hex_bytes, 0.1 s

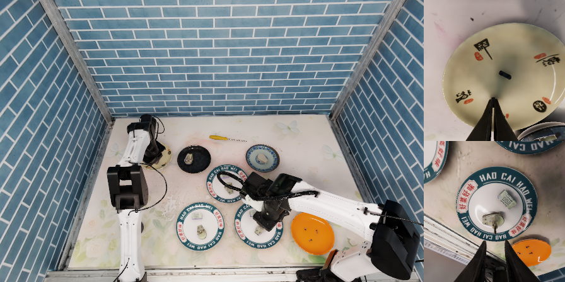R 174 807 279, 0 100 0, 69 -1 73, 28. L -262 879 573, -1 100 9, 63 -6 77, 4. Camera 899, -1 79 62, 100 1 0

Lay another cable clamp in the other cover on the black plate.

7FC8007F7800800800B157FE7FE7F78087F9801FFF
